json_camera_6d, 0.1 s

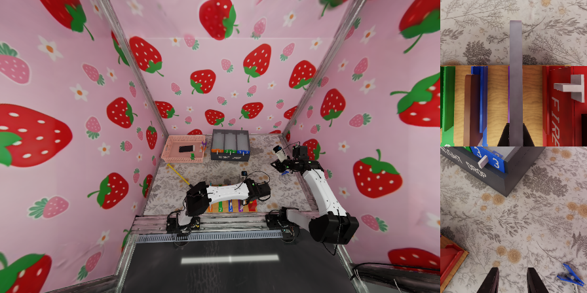R 350 109 799, -33 7 94, 85 -40 33, 30. L 138 275 779, -4 21 98, 100 1 4, 9. Camera 893, 0 -63 -77
{"right": {"position": [0.350, 0.109, 0.799], "rotation": [-0.402, -0.912, -0.078, 0.853, -0.404, 0.332], "gripper": 0.030}, "left": {"position": [0.138, 0.275, 0.779], "rotation": [0.004, -0.977, 0.212, 0.999, 0.014, 0.043], "gripper": 0.009}}

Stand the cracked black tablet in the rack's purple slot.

{"right": {"position": [0.350, 0.109, 0.799], "rotation": [-0.402, -0.912, -0.078, 0.853, -0.404, 0.332], "gripper": 0.032}, "left": {"position": [0.134, 0.279, 0.777], "rotation": [-0.017, -0.984, 0.177, 1.000, -0.015, 0.009], "gripper": 0.000}}
